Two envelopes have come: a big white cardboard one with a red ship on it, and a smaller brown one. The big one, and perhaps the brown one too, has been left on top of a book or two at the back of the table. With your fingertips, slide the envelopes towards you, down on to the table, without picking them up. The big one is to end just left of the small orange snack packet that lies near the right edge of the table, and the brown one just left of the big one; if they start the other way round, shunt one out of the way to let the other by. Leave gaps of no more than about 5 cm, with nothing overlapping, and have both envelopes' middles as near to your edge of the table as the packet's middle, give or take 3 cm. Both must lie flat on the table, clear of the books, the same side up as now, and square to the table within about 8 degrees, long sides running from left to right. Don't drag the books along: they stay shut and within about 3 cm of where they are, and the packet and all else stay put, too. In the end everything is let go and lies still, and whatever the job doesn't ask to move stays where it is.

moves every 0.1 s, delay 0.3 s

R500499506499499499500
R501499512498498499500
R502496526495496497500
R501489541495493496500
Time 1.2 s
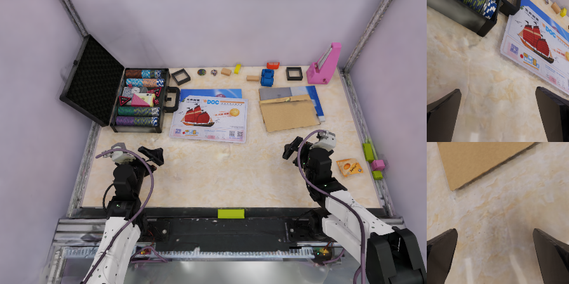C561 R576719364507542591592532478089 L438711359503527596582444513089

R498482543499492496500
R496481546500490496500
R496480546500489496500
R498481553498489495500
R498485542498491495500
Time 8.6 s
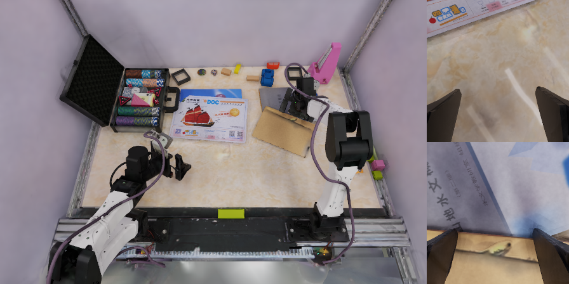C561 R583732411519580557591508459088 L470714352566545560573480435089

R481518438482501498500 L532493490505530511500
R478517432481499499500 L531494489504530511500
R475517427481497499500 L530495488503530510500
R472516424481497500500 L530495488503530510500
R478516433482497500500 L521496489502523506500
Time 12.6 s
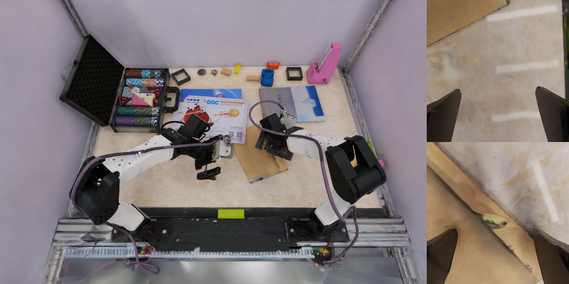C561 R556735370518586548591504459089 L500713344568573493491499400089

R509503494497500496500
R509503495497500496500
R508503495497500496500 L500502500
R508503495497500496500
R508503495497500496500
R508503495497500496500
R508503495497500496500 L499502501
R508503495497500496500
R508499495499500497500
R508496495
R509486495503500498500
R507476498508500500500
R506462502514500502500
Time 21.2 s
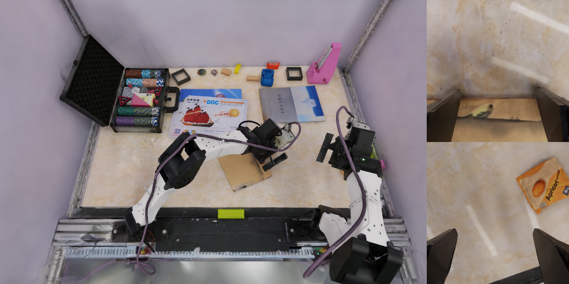C561 R603709347524578558592500462089 L549735363551584520538500408089

L502500501
hold
hold
L498501499
L497501498
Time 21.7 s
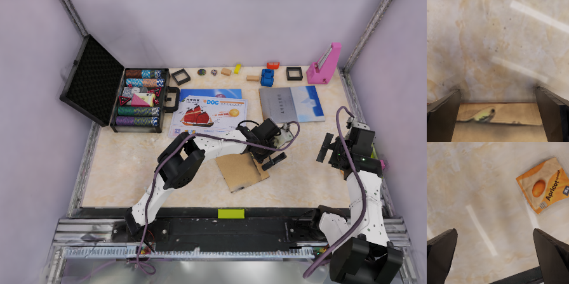C561 R603709347524578558592500462089 L548735363550584521539500408089

L491502497
L485503495499499500500
L475503495498496500500
L466503496497493500500
L459503498496490502500
L454503498496488503500
L452503502495485504500
L448503503495482504500
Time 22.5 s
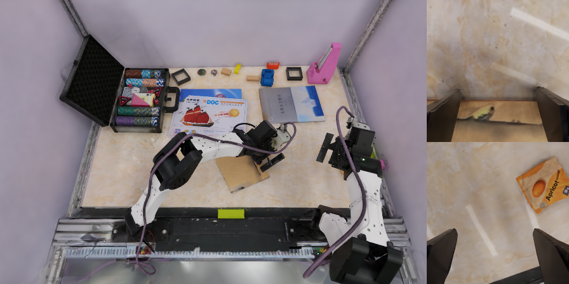C561 R603709347524578558592500462089 L545735362555580524541499409089

L447503504495480504500
L445503504495479504500
L445503503495479504500
L445503502496479504500
L445503500496479504500
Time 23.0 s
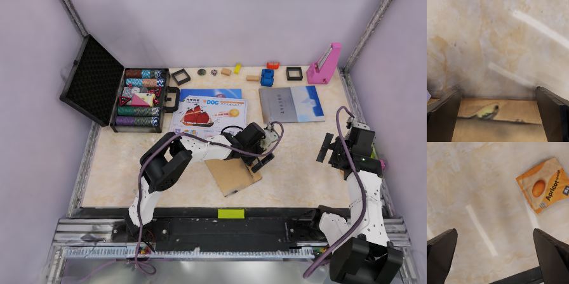C561 R603709347524578558592500462089 L535735362552580530552498414088

L446503499496478504500
L500500500500500500500
L500500500500500500500
L496500499
L496500498
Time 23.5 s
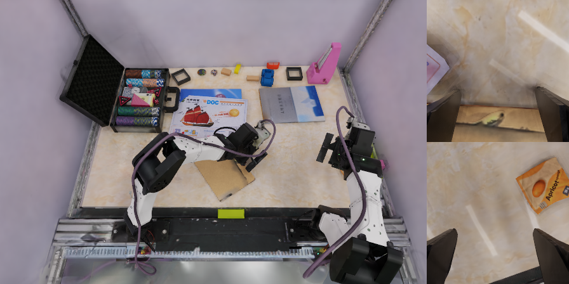C561 R603709347524578558592500462089 L531735364549580535558500419088

L494500497
L493500496
L487501492499503501500
L482501488498505501500
L474501488497503502500
L468501488496502503500
L463501488495500504500
L460501491494496504500
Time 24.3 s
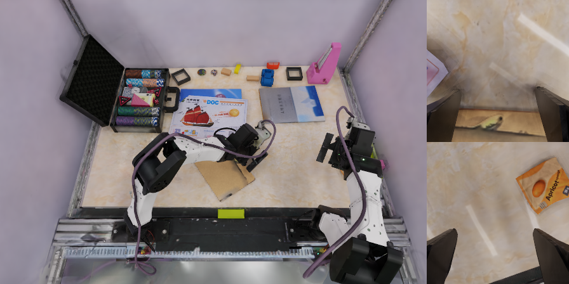C561 R603709347524578558592500462089 L530735363551578536558500418088

L460501495494493504500
L460501497494490504500
L460501497494488504500
L458501497493487504500
L457501497493486504500
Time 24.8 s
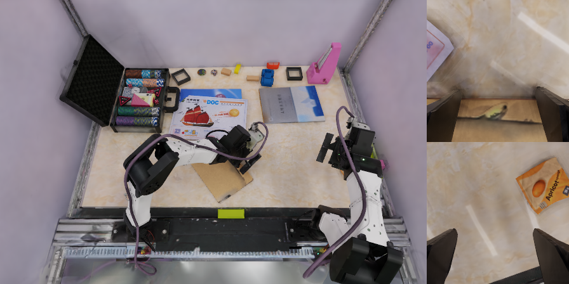C561 R603709347524578558592500462089 L523735362550579535558499419088

L455502497494485505500
L455502496494485505500
L455502496494484505500
L455502495494485505500
L456502495495485506500
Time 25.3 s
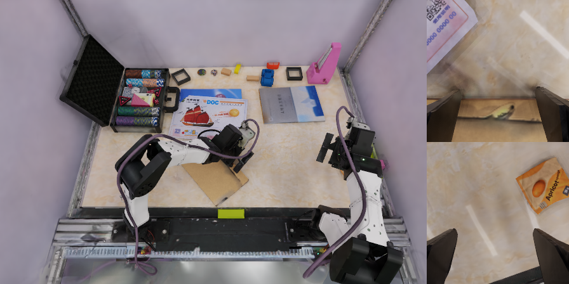C561 R603709347524578558592500462089 L515735362546580538566497425088

L460501494495487505500
L464500493496489505500
L471489495498491502500
L477480496500493499500
L482466495503496496500
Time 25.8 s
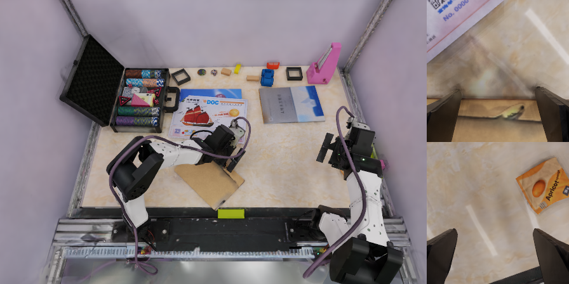C561 R603709347524578558592500462089 L507735363541582541574498432088

L488453496506499492500
L498448493507508491500
L509445493508516490500
L515452490508523491500
L518459486506528493500
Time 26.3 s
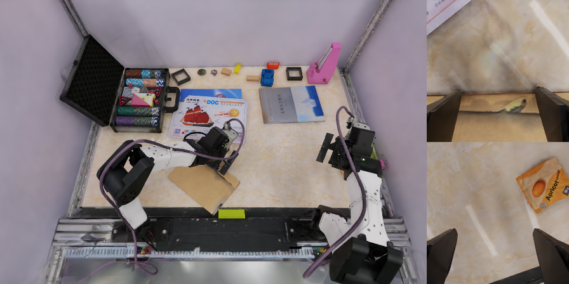C561 R603709347524578558592500462089 L500732358536584540575499434088

L520462485506531493500
L523461484506533492500
L527457484507534490500
L529456485508534489500
L529457485508534488500
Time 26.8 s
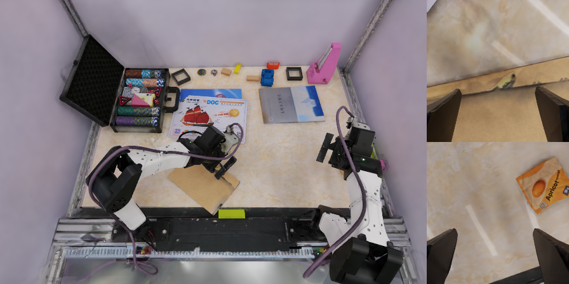C561 R603709347524578558592500462089 L500729350544586525553498415088

L527459484508534488500
L527461484507534488500
L526462483507534487500
L527465482507534487500
L526469481506535487500
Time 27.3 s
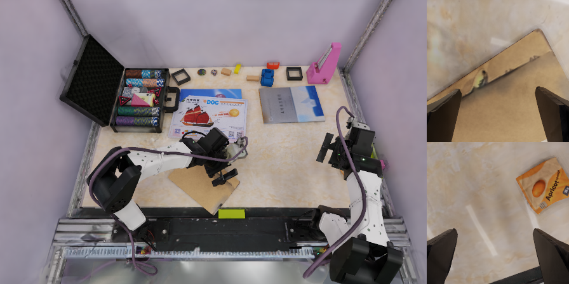C561 R603709347524578558592500462089 L503727343549587508522497403088

L525472480506534488500
L525475480505534488500
L524479480504533489500
L523481481504532489500
L522481483504529488500
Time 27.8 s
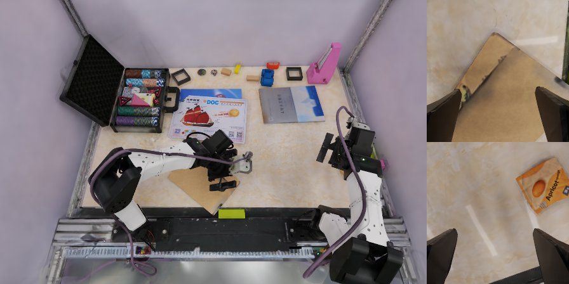C561 R603709347524578558592500462089 L508725334550586489482497402088

L521481484503527488500
L521482486503525488500
L522483487502523488500
L521486488501521489500
L520487489501519490500
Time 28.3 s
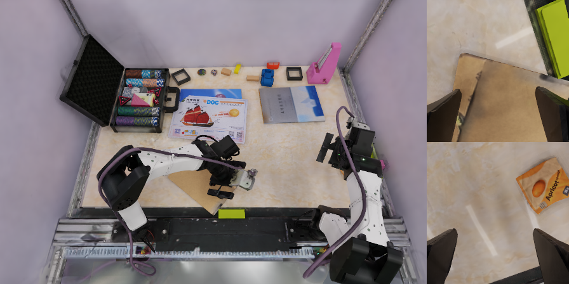C561 R603709347524578558592500462089 L509728328545586475456497410088

L519484493501514490500
L518484496500510490500
L518483498500507490500
L519484499499506490500
L518485499499505491500
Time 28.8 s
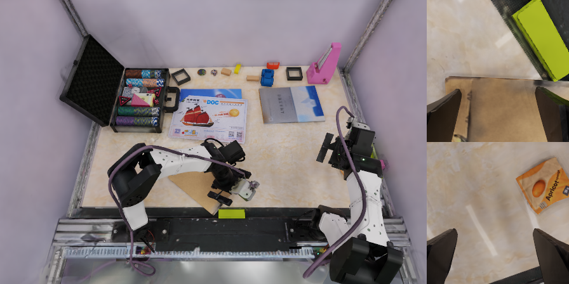C561 R603709347524578558592500462089 L510732324538586467440496420088

L518485499499504491500
L518485500499504491500
L518487499499503492500
L518487499499503491500
L517487499499503491500
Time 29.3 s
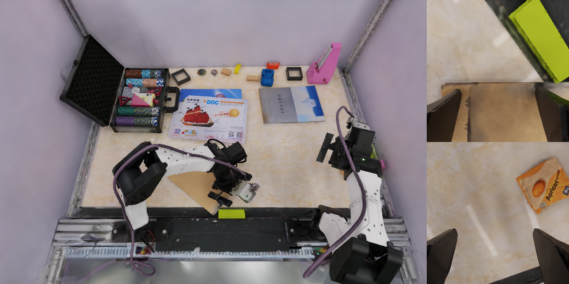C561 R603709347524578558592500462089 L511734324536587465438494422088

L516487499499503491500
L516487499500503491500
L516487499500503491500
L516487499500503491500
L516487499500503491500
L514487500500502492500
L511488503500500494500
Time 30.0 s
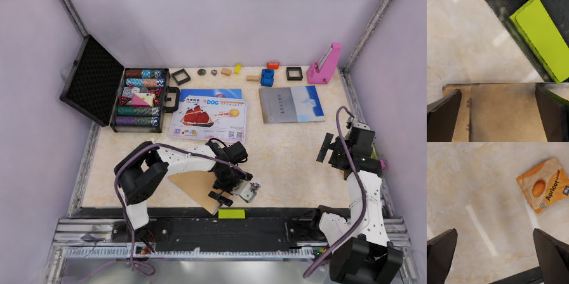C561 R603709347524578558592500462089 L512733323536586464437494423088

L507490504501499496500
L503493504501499497500
L500495503
L499496502
L498496501
